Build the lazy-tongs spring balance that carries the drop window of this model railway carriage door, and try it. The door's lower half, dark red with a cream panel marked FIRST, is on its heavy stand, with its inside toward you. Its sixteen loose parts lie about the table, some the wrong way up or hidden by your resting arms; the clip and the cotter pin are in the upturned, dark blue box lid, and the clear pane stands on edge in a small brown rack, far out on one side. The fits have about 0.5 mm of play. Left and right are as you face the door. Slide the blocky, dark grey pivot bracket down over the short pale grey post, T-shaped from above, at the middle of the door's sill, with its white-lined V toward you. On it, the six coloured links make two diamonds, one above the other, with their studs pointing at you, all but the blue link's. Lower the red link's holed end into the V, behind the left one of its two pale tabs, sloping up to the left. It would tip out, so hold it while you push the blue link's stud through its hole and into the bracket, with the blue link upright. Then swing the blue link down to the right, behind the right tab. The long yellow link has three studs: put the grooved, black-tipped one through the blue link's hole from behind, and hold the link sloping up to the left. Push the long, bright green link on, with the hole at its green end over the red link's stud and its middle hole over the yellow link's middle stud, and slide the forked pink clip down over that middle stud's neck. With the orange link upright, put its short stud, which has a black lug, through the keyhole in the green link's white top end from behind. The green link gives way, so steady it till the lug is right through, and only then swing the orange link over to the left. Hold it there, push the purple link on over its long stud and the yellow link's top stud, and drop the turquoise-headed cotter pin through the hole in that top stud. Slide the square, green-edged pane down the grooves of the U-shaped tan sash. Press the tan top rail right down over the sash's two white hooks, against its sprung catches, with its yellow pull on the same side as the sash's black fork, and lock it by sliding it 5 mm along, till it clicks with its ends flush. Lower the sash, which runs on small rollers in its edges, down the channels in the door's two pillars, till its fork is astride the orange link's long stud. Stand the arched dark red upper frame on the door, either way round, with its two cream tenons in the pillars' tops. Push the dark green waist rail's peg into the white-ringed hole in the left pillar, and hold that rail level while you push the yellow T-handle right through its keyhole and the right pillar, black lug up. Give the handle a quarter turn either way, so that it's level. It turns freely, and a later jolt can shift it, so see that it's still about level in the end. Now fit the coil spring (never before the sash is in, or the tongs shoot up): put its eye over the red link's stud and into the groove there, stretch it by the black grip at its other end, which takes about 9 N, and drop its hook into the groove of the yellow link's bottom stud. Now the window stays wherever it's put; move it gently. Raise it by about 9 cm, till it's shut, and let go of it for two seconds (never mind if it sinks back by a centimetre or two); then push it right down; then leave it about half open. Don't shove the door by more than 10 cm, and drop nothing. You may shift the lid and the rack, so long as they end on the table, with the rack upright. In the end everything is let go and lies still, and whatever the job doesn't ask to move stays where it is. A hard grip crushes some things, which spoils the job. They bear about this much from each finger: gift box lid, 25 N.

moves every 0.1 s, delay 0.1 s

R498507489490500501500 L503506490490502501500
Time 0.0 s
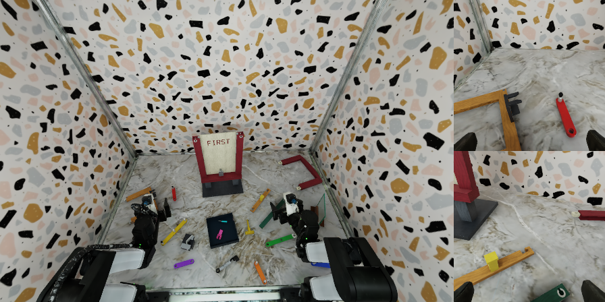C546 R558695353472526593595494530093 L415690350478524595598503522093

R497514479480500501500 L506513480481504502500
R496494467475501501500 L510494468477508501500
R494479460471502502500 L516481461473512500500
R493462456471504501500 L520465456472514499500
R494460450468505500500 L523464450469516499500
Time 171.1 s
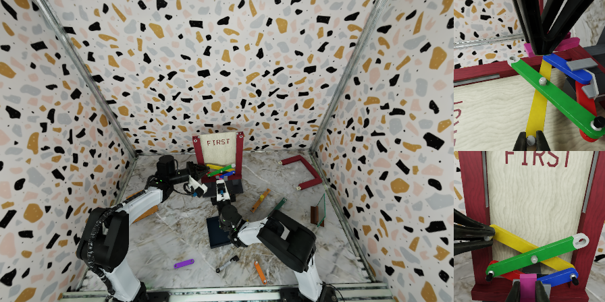C546 R491669365485488598599495514013 L476666375586522546477597497008

R504470497508501507490
R502474498507500507490
R501476498506500506490
R501478498505500506490
R501483498503500504490
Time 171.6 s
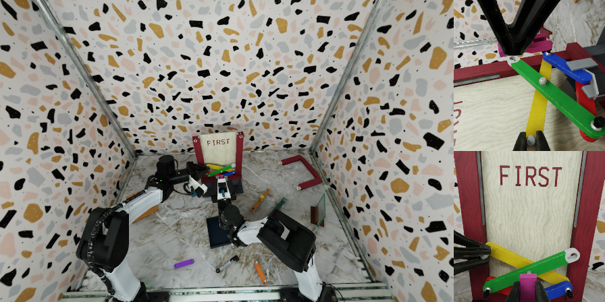C546 R492664365487481597599498512013 L476666375586522546477597497008

R501489498502500503490
R501491498
R500492498
R500493499
R500496499
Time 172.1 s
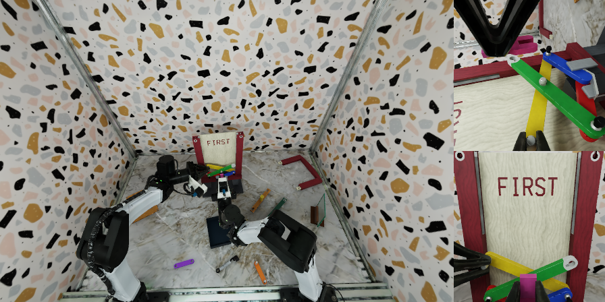C546 R492661365488479597599501512013 L476666375586522546477597497008

hold
R499502500
R500502500
R500502501
R500502501
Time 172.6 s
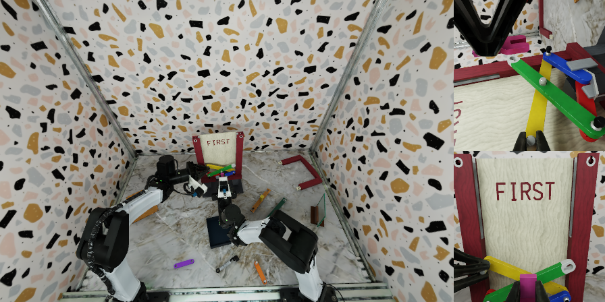C546 R492660365489478597599502511013 L476666375586522546477597497008

R499502500
R499502500
R499502500
R500502501
R499502500
R499502500
R499502500
R500503504
R500504508
R498505514
R497507519
R495511517
R493517515498498497490
R492519513497497496490
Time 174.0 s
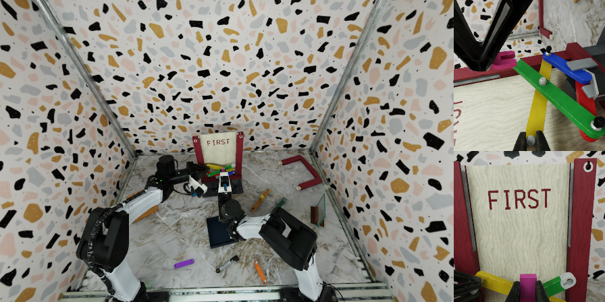C546 R493658369492477597599504509013 L476666375586522546477597497008

R493517513498497497490
R494515511498498498490
R494515510498498498490
R493515510498498498490
R494515510498498498490
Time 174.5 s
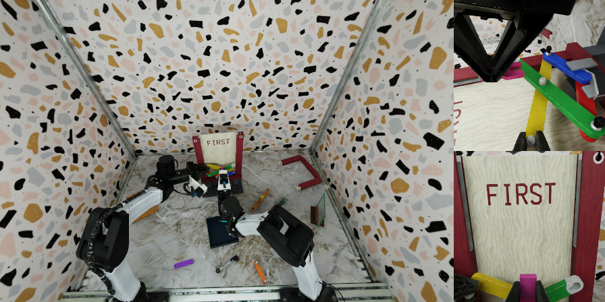C546 R492659372491477597599503510013 L476666375586522546477597497008

R495516510498498497490
R495516509498498497490
R495515507498498498490
R495514505498498498490
R495514504498498498490
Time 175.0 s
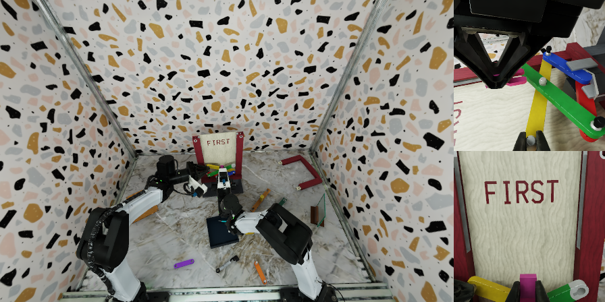C546 R492659375490477597599503510013 L476666375586522546477597497008

R496514504498498498490
R496514504498498498490
R497512503
R498507502
R499502500
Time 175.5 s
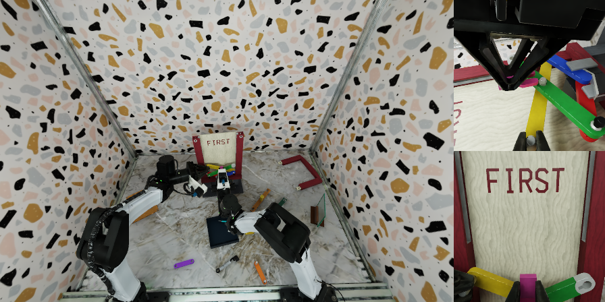C546 R491663376489479597599501512013 L476666375586522546477597497008

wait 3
R500500500
R500500501
R500500502
R500500503
R500500504
R500501505500499500490
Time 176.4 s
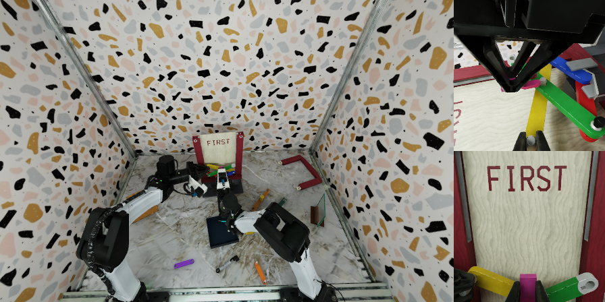C546 R491663376488479597599501512013 L476666375586522546477597497008

R499501505
R499502505
R498502504
R498502503499499500490
R498503502
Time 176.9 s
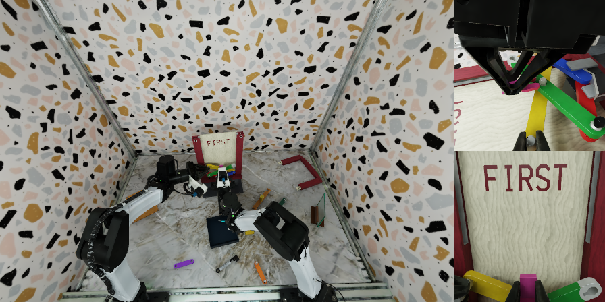C546 R491663378488479597599501513013 L476666375586522546477597497008

R499503502
R500503502
R500503502
R499503502
R499503502
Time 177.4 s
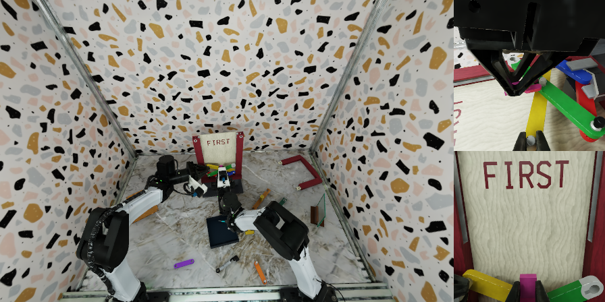C546 R491663378487479597599502513013 L476666375586522546477597497008

R499503501
R500503501
R500503500
R500503500
R499504500
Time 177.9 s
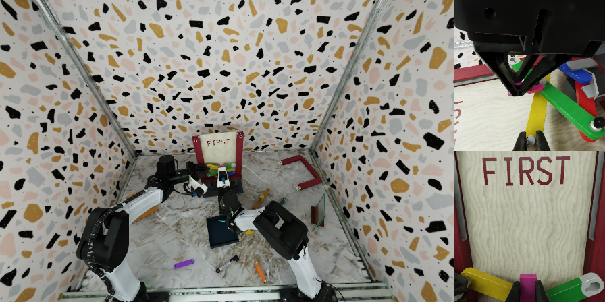C546 R491664379487480597599501513013 L476666375586522546477597497008

R499505500
R499506499
R499505498
R499503498
R498503497
R499503497
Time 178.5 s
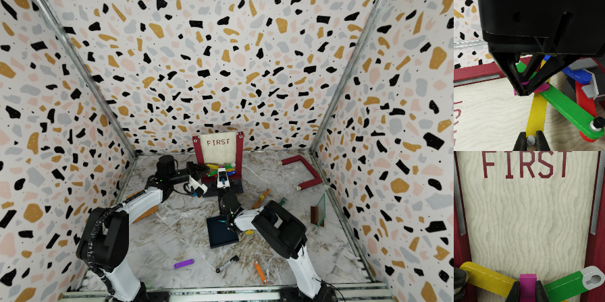C546 R490666379487480597599501513013 L476666375586522546477597497008

R499503498
R500503498
R500503498
R499503498
R500503498
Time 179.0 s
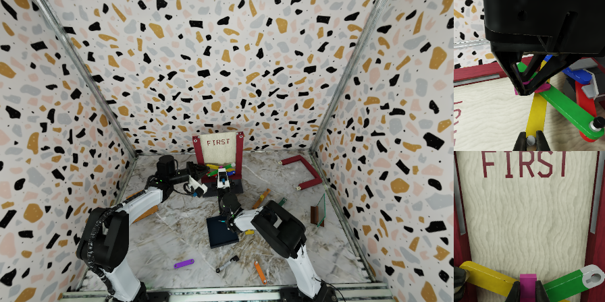C546 R490666379487480597599501513013 L476666375586522546477597497008

R500503498
R500502498
R500502499
R500502499
R500502499
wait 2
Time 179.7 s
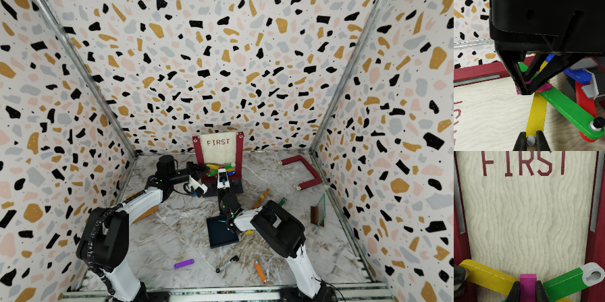C546 R490667379487479597599502513013 L476666375586522546477597497008

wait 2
R500500499500499500514
R500500499500499500509
R500500499500499500507
R499498500
R499497500
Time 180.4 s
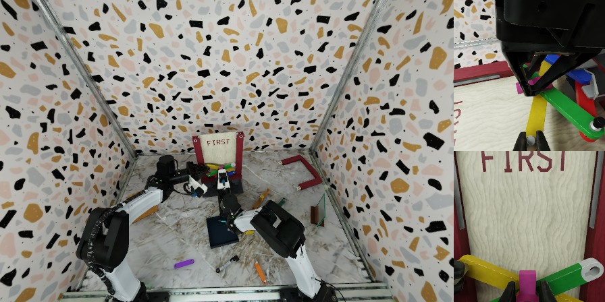C546 R491668379487480597599501513022 L476666375586522546477597497008

R499497500
R499497500
R499497500
R500497500
R500498500
R500498500
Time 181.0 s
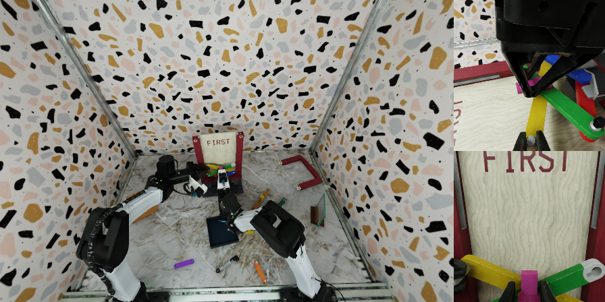C546 R490667378487480597599501514022 L476666375586522546477597497008

R501498500
R501498500
R501498500
R501498500
R501498500
R501498500
R501498500
R501498500
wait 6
L500500500500500500514
L500500500500500500510
L500500500500500500508
hold
hold
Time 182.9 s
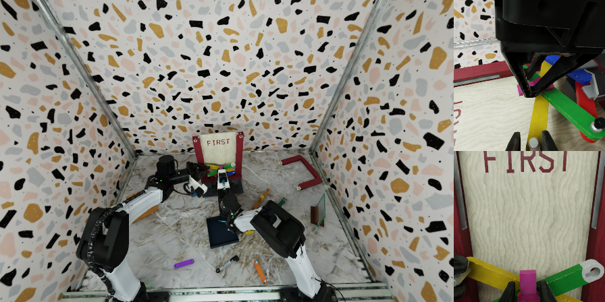C546 R490667378487480597599501514022 L476666375586522546477597497018

hold
hold
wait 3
R500501496 L496499499
R500502492 L491498498
R501505483499500499500 L485497493499500500500
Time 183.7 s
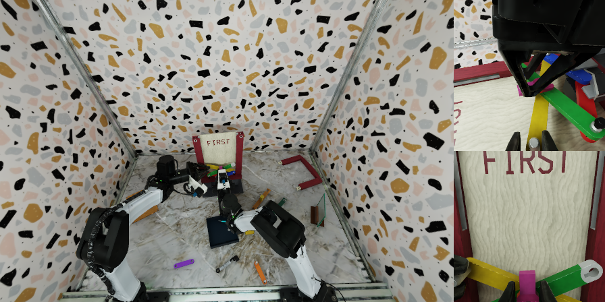C546 R491667378486480597599501514022 L476666375586522546477597497018

R500508475498500498500 L480495488
R498520467490495492500 L472491483497501499500
R497531464483492486500 L468487479496501498500
R499545460471487480500 L469487480496501498500
R499558457462483476500 L472489480495501498500
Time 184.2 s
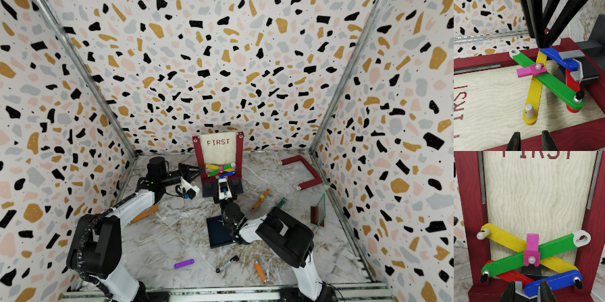C546 R491672366479491597598495521022 L466665372585522547478597493018

R504567449455481474513 L484494485496502498500
R511575442450481473513 L493498488496502499500
R520579433446484473507 L499501491497502499500
R529579425443487472500 L500500493498502499500
R538573418442491473500 L499499494
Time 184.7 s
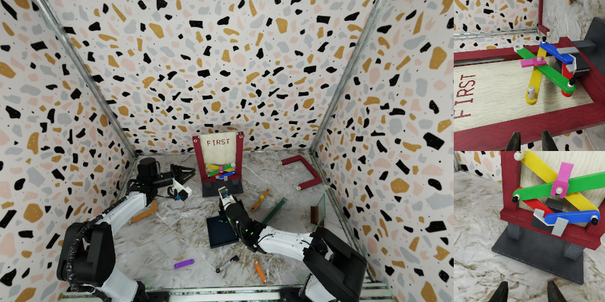C546 R494684348462540583588490546034 L461663369585523547480597490018

R544561414442495474500 L499497495
R548545412444499475500 L499497495
R551534410445502475500 L499498497
R555525409447506474500
R558517409448509473500
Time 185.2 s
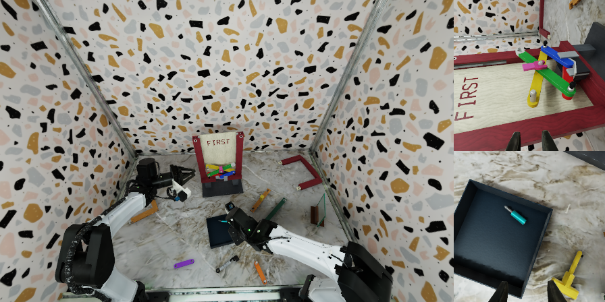C546 R507699320474588539584501554034 L461662367586522545480598490018

R558508413452511474500
R556501417455512474500
R545499433464510478500
R535497448472507481500
R523497466481504486500
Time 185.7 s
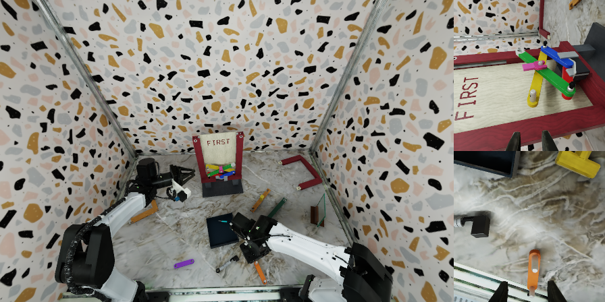C546 R523702296497600495590505542034 L461662367586522545480598490018

R516497479488502489500
R511497486492501492500
R509498490493500493500
R508498491494500493500
R508498492495499493500
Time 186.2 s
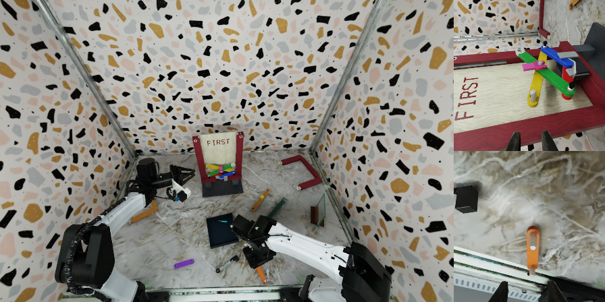C546 R526701291502599485592504539034 L461662367586522545480598490018

R508499493495499494500
R508499494496499495500
R506500496498500496500
R503500498
hold
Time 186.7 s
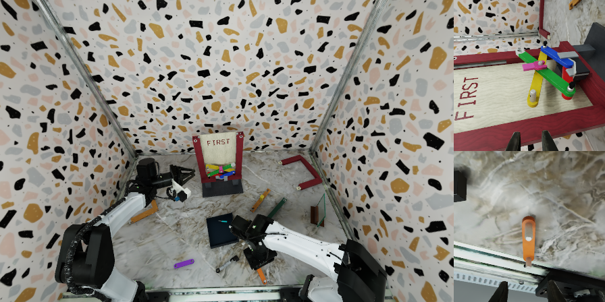C546 R528701289507598481592501539034 L461662367586522545480598490018

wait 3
R498506502501500501500
R496512502501500502500
R496525501501500503500
R498533499
R499530498
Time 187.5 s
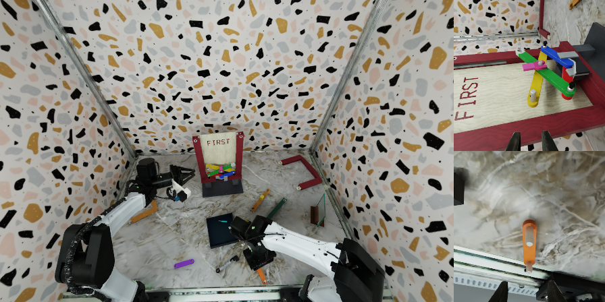C546 R528704288508598481592500539034 L461662367586522545480598490018

R497526500502501503500
R496522501502501503500
R499522499
R499519498
R500517498
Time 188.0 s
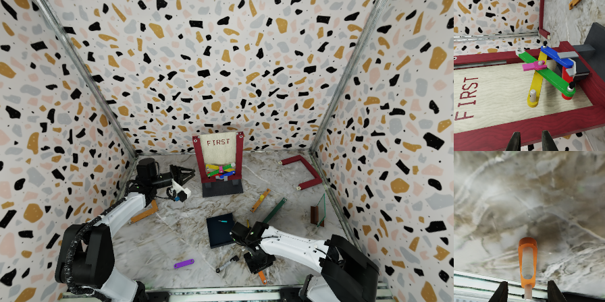C546 R529713288508598481592500539034 L461662367586522545480598490018

R500515498
R501514498500500501500
R502514497
R502513497
R502512497500500500500
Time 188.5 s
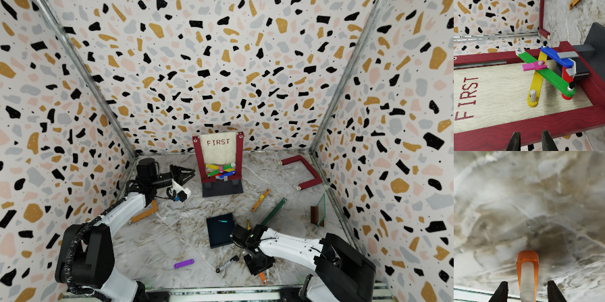C546 R529717287507598481592500539034 L461662367586522545480598490018

R501509498
R501507498
R502506498
R502505498
R503505498
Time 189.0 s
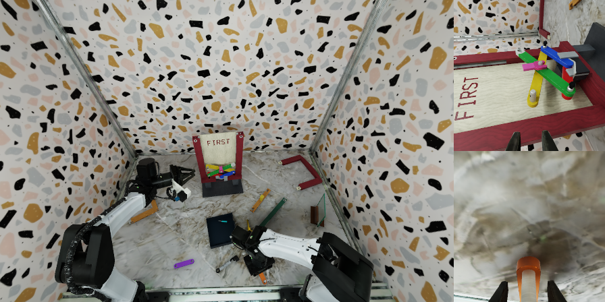C546 R529718287507598481592500539034 L461662367586522545480598490018

R502505498
R502504498
R501503499
R501503499
R501503499500500500473
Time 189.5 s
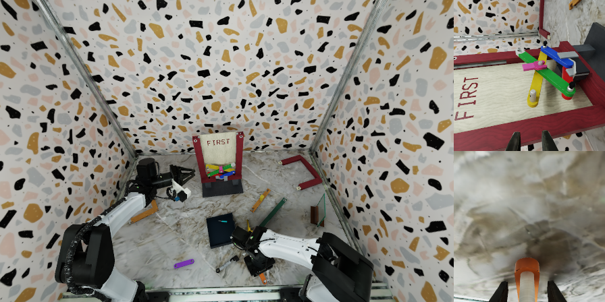C546 R529718287508598481592500539034 L461662367586522545480598490018

R501503499500500500473
R501503499500500500486
R501503499500500500492
R501503499500500500492
R501503499500500500492
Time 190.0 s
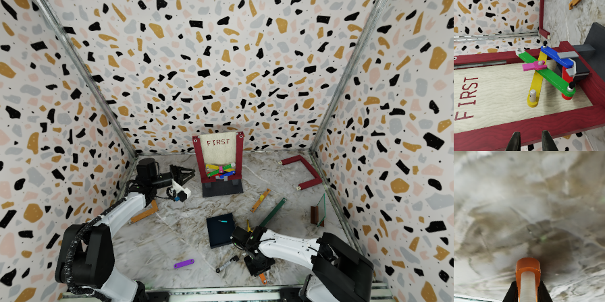C546 R529718286507598481592501538016 L461662367586522545480598490018

R502503499
R502503499
R501503499
R502503499
R501503499
R502503499
R501503499
R502503499
R503498498499500499490 L505501497493497496500
R505493497498500498490 L510503494486494493500
R506479498499500498490 L518506487476489486500
R507466499 L526503481470486481500
R501452515508501500490 L530498479467483477500
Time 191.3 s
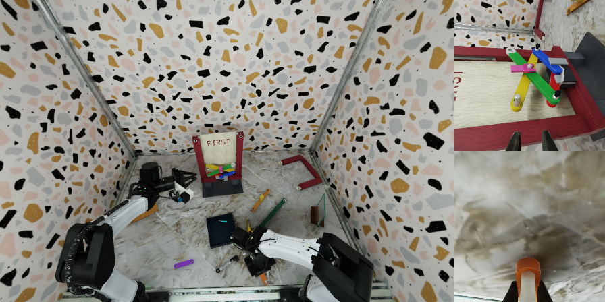C546 R530717286509598480592500538016 L463668365585525547488595471018

R494444530515502503490 L530491483466481474500
R491444547525503504490 L528489489466480472522
R492446560531504504490 L527491493466479470522
R491447569536506505490 L526490497466480469512
R488445575539507506490 L526489500467480467500
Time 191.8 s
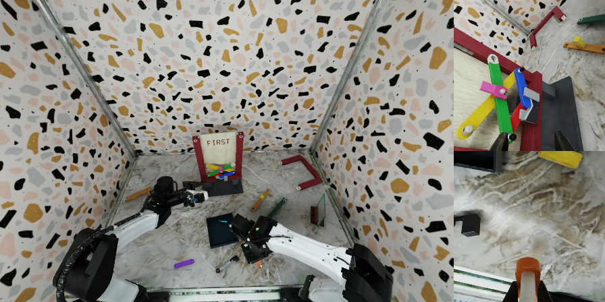C546 R524699299500600503593499537016 L477674356581526552521569431039

R484442579542506508490 L525488506467481466500
R481438582544506510490 L524494509466482465500
R479433585546506512490 L523496513465483464500
R478428586547506513490 L522495515466484463500
R477423586548505513490 L522491518468485462500
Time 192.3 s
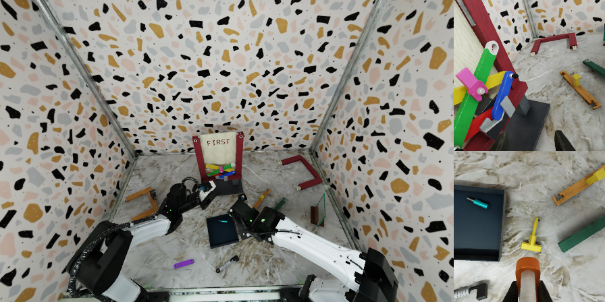C546 R518684324493589545595493529016 L487677356578522558555519419039

R477418586549506514490 L522486522470485461500
R477416585549506514490 L521480527473487462500
R478415584549507514490 L520478528476488463500
R481418579547507513490 L516478525483491470500
R484418573546507513490 L513480520489493476500
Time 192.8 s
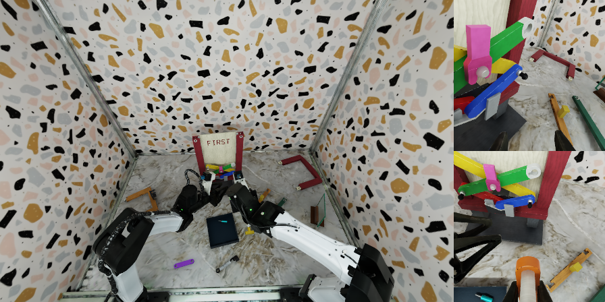C546 R510666351486557581597493522016 L494681364575518564565463434039

R489430559537506510490 L510479512496496484500
R494442546530506508490 L507479507501498490500
R498451529521505507490 L506479504504499494500
R501456518516504507490 L506480503505500496500
R502460512513503506490 L506481503506500497500
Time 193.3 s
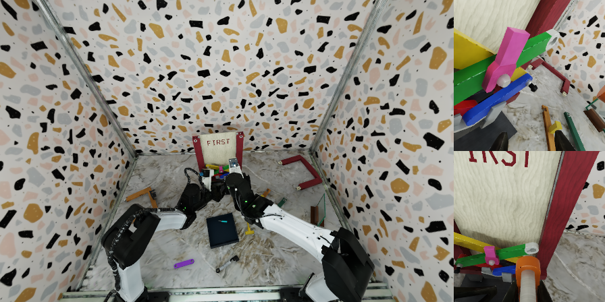C546 R505657368487532594598492517016 L496680367574514566562447442039

R503464510511503506490 L506481503506500497500
R504467509510503505490 L506483502505500497500
R504469509509504505490 L503489501504500498500
R504474507508503505490 L501495500
R502482504505502503490
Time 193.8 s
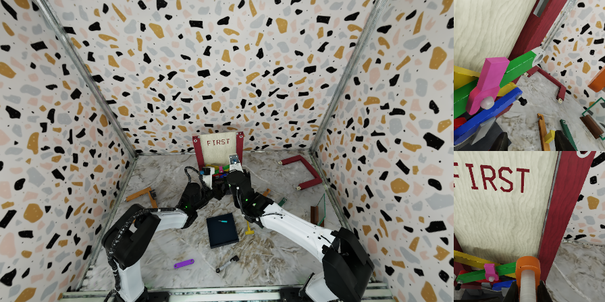C546 R505651370488525596599494514016 L497676368574509567561448440039

R501493501
R501497500
hold
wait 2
R499501504
R499501509
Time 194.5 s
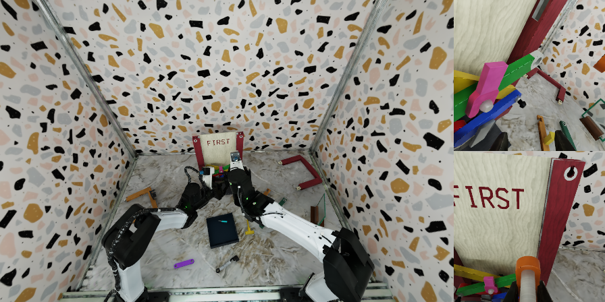C546 R505647371489521597599495513016 L497675368574508567561448439039

R498503515
R496508518
R493512517498498499490
R492511511498497499490
R492508509499497500490
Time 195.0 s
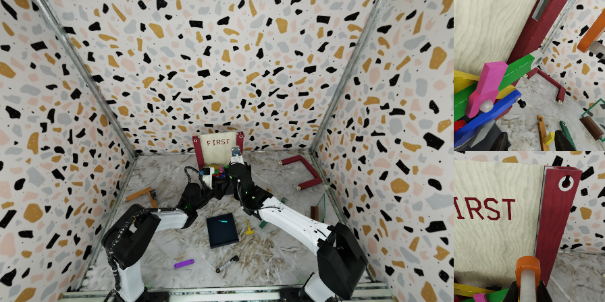C546 R506647376491520597599495510016 L497675368574508567561448439039

R493505508499497500490
R493505510
R494506511
R494508507499497500490
R494509507499497500490
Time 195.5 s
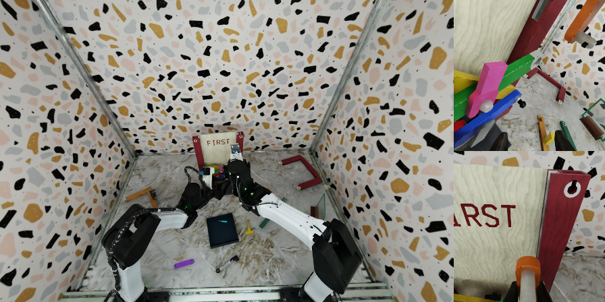C546 R506646380491520598599496510016 L497675368574508567561449439039

R493509507499497500490
R493509506498497499490
R493508505498498499490
R494507502
R495508501498498499490
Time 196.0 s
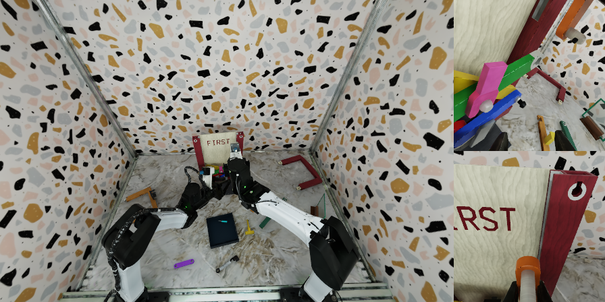C546 R505646381490520598599496511016 L497675368574508567561449439039

R495510501498498499490
R495510501498498499490
R495510501498498499490
R496507500
R498504499
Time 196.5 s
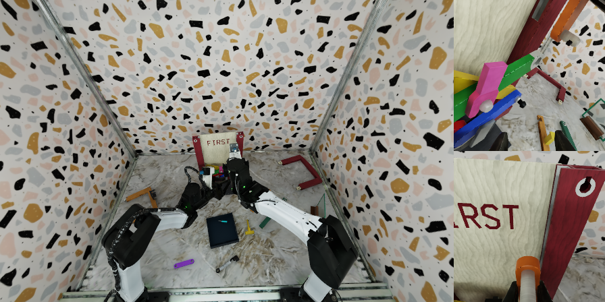C546 R505648382489521597599496512016 L497675368574508567561449439039

R499502499
R500502499
hold
hold
R501502499
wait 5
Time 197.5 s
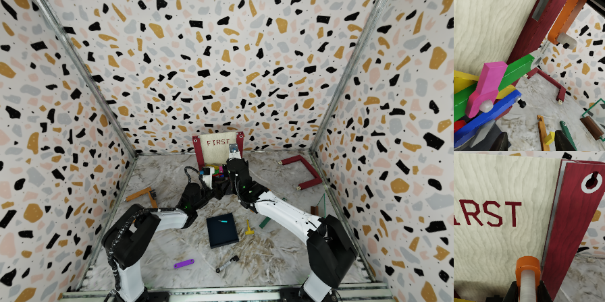C546 R504649382488521597599496513016 L497675368574508567561449439039

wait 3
R500499503
R499499506
R497499513500500502490
R496499519500501503490
R496499523500501503490
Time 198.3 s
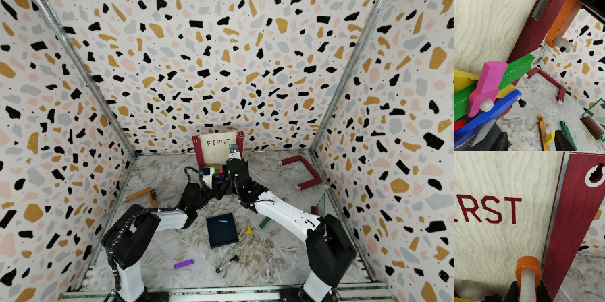C546 R504650383489522597599496513016 L497675368574508567561449439039

R496498522500500503490
R497500518501500503490
R497502515
R497505511
R497504508502500503490
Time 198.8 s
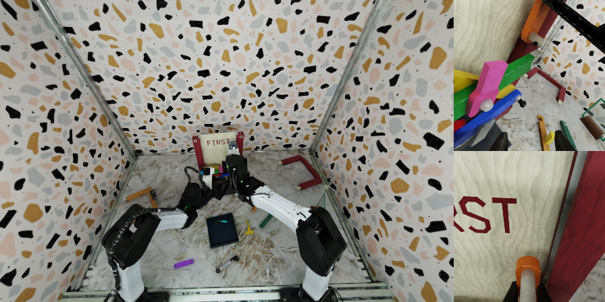C546 R504653389489523597599496512016 L497676368574508567561449439039

R498503506502500503490
R500504505502500503490
R500507504
R499509502
R498508501
